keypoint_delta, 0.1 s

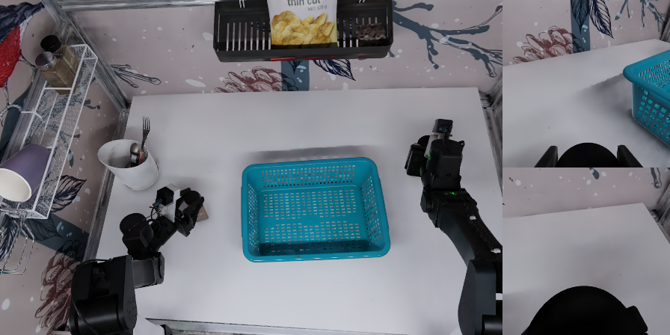R 354 919 488, 19 54 82, 97 -1 -23, 55. L -247 946 394, 59 18 79, 81 -6 -59, 42. Camera 1057, -9 89 44, 99 10 0

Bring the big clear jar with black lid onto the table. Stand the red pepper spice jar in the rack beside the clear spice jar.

R475453506532467508453470529 L498473507457497532523491482
